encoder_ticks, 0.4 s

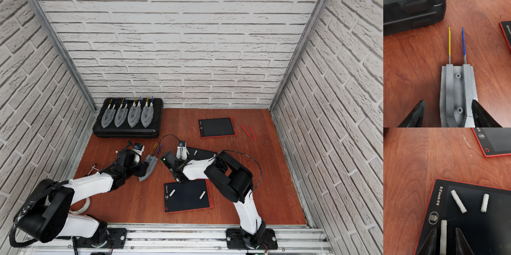R joints 52 117 64 -3 39 41, 365 -17 32, 76 -5 -65, -5 -100 2, 22. L joints -21 80 28 7 -4 -3, 321 185 62, 67 -20 -71, -29 -96 -1, 57. Camera -134 -58 910, 63 0 -78, 0 -100 1
2635,3379,2779,2018,2487,2519,22,1806,2956,2366,2126,2000,2014,57

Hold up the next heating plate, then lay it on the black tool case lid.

2635,3379,2779,2018,2487,2519,22,1772,2933,2318,2195,1977,1999,58
